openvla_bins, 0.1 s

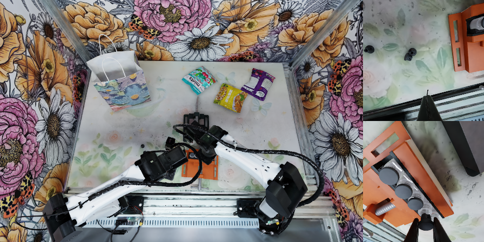R 114 150 836, 5 39 92, 61 -74 28, 18. L -67 186 772, 4 19 98, 95 28 -9, 0. Camera 912, 1 -35 -94

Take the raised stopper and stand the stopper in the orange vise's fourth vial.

128 128 128 128 128 128 38 128 128 128 128 128 128 0
